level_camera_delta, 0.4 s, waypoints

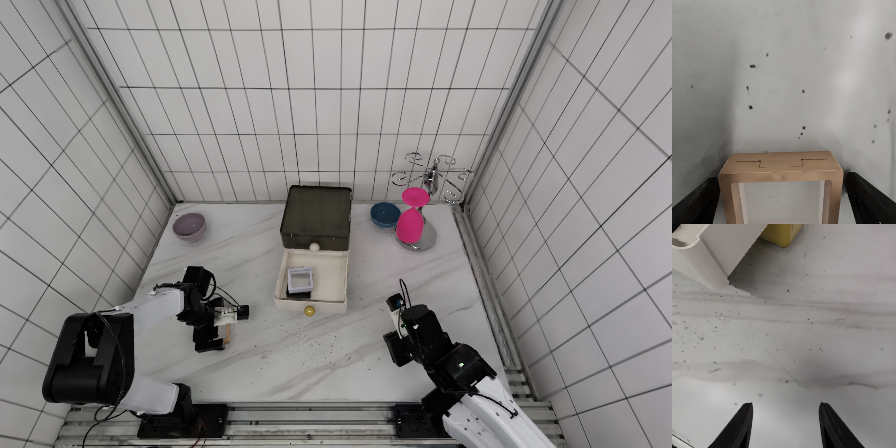R 149 777 298, -26 79 56, 90 0 43, 50. L -333 887 348, 17 98 4, 20 1 -98, 91. Camera 902, 0 76 65, 100 0 0

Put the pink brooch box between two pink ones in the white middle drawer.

R499500500500500500501 L499509500498500500466
